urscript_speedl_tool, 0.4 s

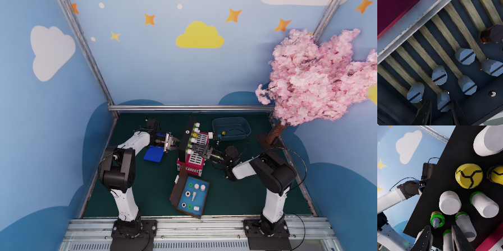R 37 715 461, -92 -10 37, 9 88 46, 28. L -24 705 471, 99 14 -9, 16 -61 78, 26. Camera 903, 1 76 65, 100 -1 0

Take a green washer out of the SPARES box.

speedl(in_tool([0.011, -0.010, -0.052, -0.09, -0.03, -0.15]), a=5) # right
rq_move(179) # right
speedl(in_tool([0.002, 0.002, -0.032, -0.03, 0.05, 0.05]), a=5) # left
rq_move(186) # left
